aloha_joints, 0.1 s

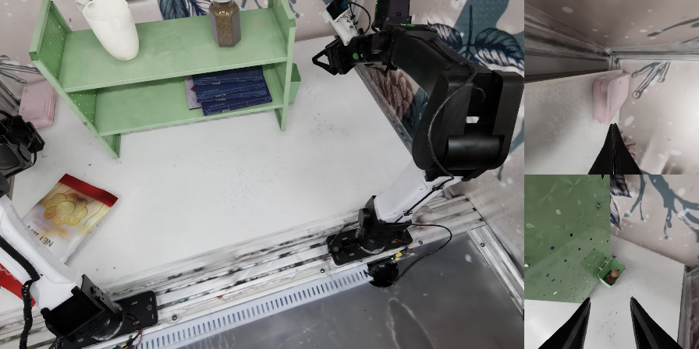R joints -16 88 70 -25 -38 -30, 427 -324 224, 72 43 -55, 51 -86 -1, 50. L joints 21 132 79 29 13 -84, 578 491 56, 90 12 -43, 42 6 91, 2. Camera -126 7 714, 47 -15 -87, -29 -96 0
[0.374, 2.307, 1.371, 0.505, 0.226, -1.473, 0.02, -0.273, 1.537, 1.218, -0.438, -0.669, -0.530, 0.54]

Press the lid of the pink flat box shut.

[0.366, 2.403, 1.476, 0.395, 0.216, -1.453, 0.02, -0.273, 1.537, 1.218, -0.438, -0.669, -0.530, 0.54]
